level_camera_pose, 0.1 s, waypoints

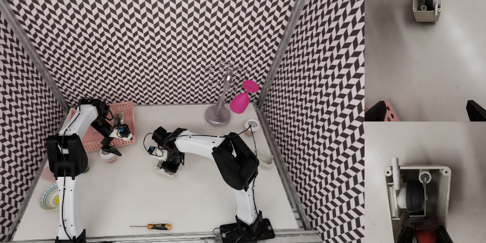R -46 825 432, -11 99 6, 39 -1 92, 28. L -263 777 517, 57 80 -20, -36 2 -93, 87. Camera 874, 0 76 65, 100 0 0
R488706358489599506539499592028 L434694379557580480464502407087

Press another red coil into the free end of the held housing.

R492715355493600500538502592000 L434693378557579478464500407088
